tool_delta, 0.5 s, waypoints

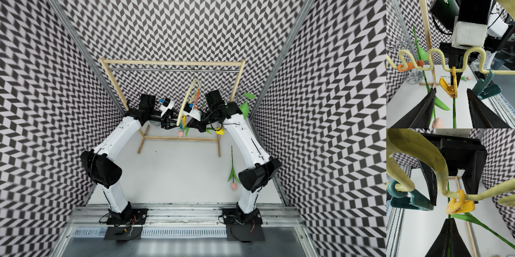R -25 468 405, -77 61 16, 17 -4 98, 4. L -68 447 421, 98 17 -10, -9 -7 -99, 60. Camera 795, -1 77 63, 100 1 0

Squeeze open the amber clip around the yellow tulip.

R492498505502499502496 L501500501500501501499
